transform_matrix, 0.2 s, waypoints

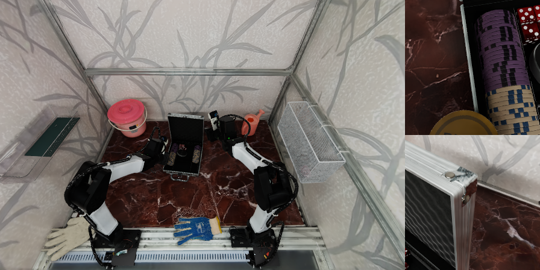R 485 -122 212, 78 43 -45, 48 -88 -1, 57. L 406 145 67, 64 -11 -76, -26 -96 -9, 46. Camera -123 -73 886, 64 -1 -77, -1 -100 0
right matrix: 0.398 0.475 0.785 0.485 0.208 -0.880 0.427 -0.122 0.893 -0.007 -0.449 0.212; gripper: 0.057
left matrix: 0.723 -0.262 0.639 0.406 -0.254 -0.961 -0.106 0.145 0.642 -0.086 -0.762 0.067; gripper: 0.046

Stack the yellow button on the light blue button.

right matrix: 0.399 0.475 0.784 0.485 0.207 -0.880 0.428 -0.121 0.893 -0.008 -0.449 0.212; gripper: 0.056
left matrix: 0.679 -0.180 0.712 0.407 -0.180 -0.981 -0.076 0.180 0.712 -0.076 -0.698 0.076; gripper: 0.042
